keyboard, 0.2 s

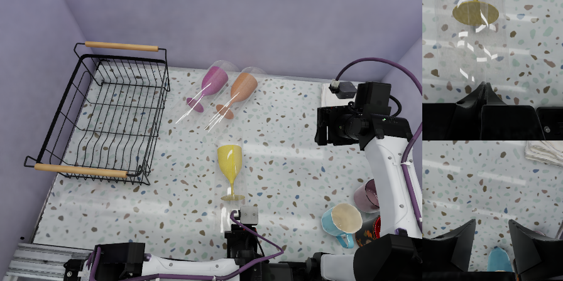R 328 686 350, -5 84 54, 100 0 9, 56. L 78 799 92, 4 69 72, 100 -4 -1, 1. Camera 867, 0 90 44, 100 0 0

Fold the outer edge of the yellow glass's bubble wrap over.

R> x1 L> a4 r14 l8 x1
